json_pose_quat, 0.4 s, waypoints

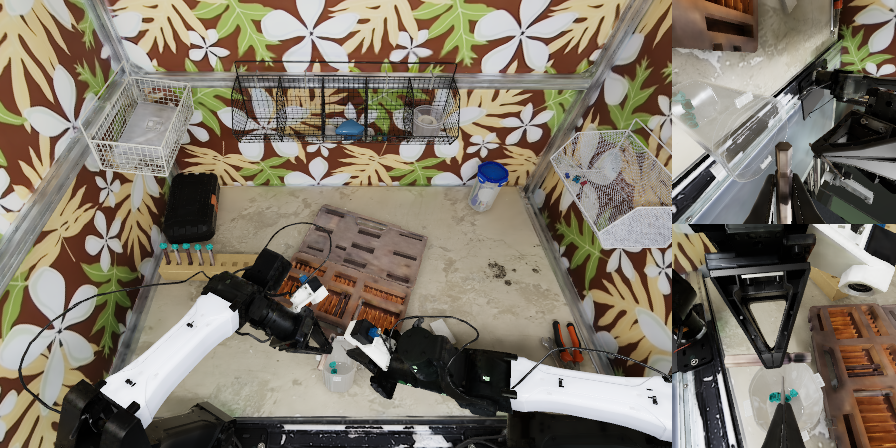R 127 30 189, 36 78 -52, 91 -42 0, 2. L 141 85 182, -23 -76 -61, -17 -58 79, 10. Camera -116 60 885, 63 0 -78, 0 -100 0
{"right": {"position": [0.127, 0.030, 0.189], "rotation": [0.266, -0.733, -0.469, -0.414], "gripper": 0.002}, "left": {"position": [0.141, 0.085, 0.182], "rotation": [0.438, 0.887, -0.130, -0.068], "gripper": 0.010}}

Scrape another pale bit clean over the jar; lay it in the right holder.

{"right": {"position": [0.107, 0.027, 0.222], "rotation": [0.301, -0.704, -0.468, -0.440], "gripper": 0.000}, "left": {"position": [0.240, 0.060, 0.190], "rotation": [0.232, 0.959, -0.162, 0.019], "gripper": 0.000}}
